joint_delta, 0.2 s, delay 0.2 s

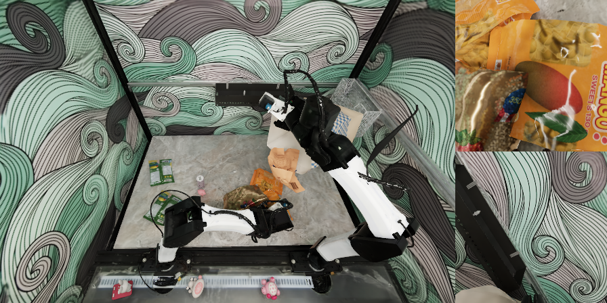R joints 36 83 109 -28 26 -60, 361 -117 548, 98 19 -3, 12 -47 87, 3. L joints -79 110 76 -31 -35 -16, 174 -110 102, 63 -24 -74, -69 -62 -38, 13. Camera -153 60 887, 65 0 -76, 0 -100 0

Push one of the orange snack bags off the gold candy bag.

R500500500500500500497 L515514472546509517499
